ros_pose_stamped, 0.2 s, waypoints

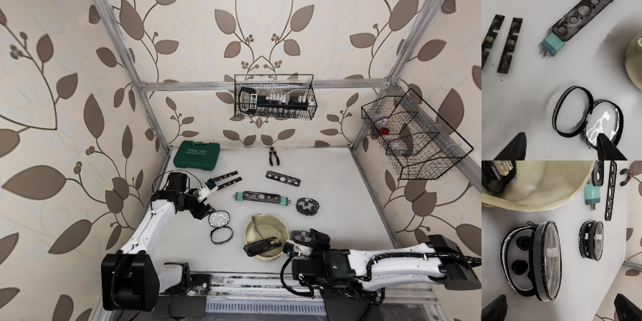R 129 -180 98, 75 0 -66, 65 -22 73, 93. L 267 219 150, 36 -48 -80, -79 -61 1, 62. Camera -145 48 887, 66 4 -75, 1 -100 -4
right_pose: {position: {x: 0.1291, y: -0.1797, z: 0.0983}, orientation: {x: 0.712, y: 0.570, z: 0.321, w: 0.257}}
right_gripper: {position: 0.0929}
left_pose: {position: {x: 0.2670, y: 0.2194, z: 0.1496}, orientation: {x: 0.850, y: -0.419, z: 0.284, w: 0.144}}
left_gripper: {position: 0.0622}

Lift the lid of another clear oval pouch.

right_pose: {position: {x: 0.1320, y: -0.1754, z: 0.1028}, orientation: {x: 0.711, y: 0.562, z: 0.337, w: 0.256}}
right_gripper: {position: 0.0932}
left_pose: {position: {x: 0.2670, y: 0.2194, z: 0.1496}, orientation: {x: 0.850, y: -0.420, z: 0.285, w: 0.145}}
left_gripper: {position: 0.0631}
